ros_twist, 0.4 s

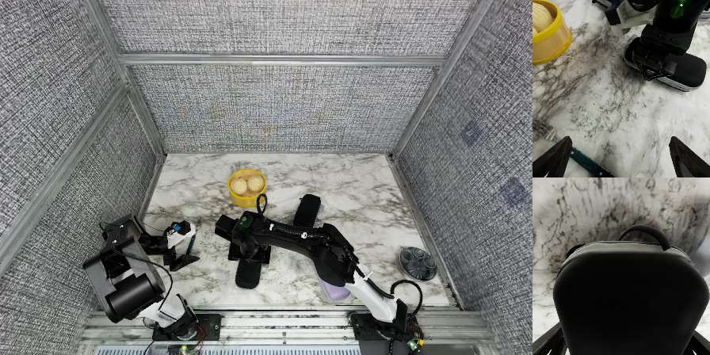R 205 118 24, 0 0 -100, -12 -99 0, 91. L 220 308 105, 27 -74 -61, -94 -35 1, 91. Camera -121 68 877, 64 -1 -77, 0 -100 0

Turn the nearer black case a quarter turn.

right_twist: {linear: {x: 0.001, y: -0.001, z: 0.002}, angular: {x: 0.01, y: 0.00, z: 0.00}}
right_gripper: {position: 0.056}
left_twist: {linear: {x: 0.000, y: 0.000, z: 0.000}, angular: {x: 0.00, y: 0.00, z: 0.00}}
left_gripper: {position: 0.092}
